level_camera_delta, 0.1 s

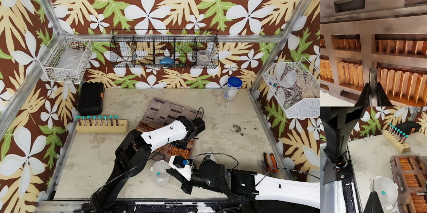R 33 656 217, -85 41 33, 37 1 93, 2. L 63 818 419, -23 93 28, 88 32 -35, 10. Camera 885, 0 78 63, 100 0 0

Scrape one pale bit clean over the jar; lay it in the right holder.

R500500500500500500498 L495501503502499503490
